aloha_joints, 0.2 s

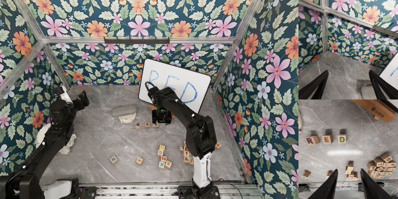R joints 29 113 102 -79 0 30, 330 -128 129, -1 -1 -100, -1 -100 1, 52. L joints 1 68 44 17 -6 -19, 410 323 282, 98 11 -15, 15 -95 29, 93. Camera -117 -56 895, 63 -1 -78, -1 -100 0
[0.019, 1.185, 0.761, 0.293, -0.097, -0.330, 1.00, 0.507, 1.977, 1.775, -1.370, 0.007, 0.523, 0.56]

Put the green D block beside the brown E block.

done
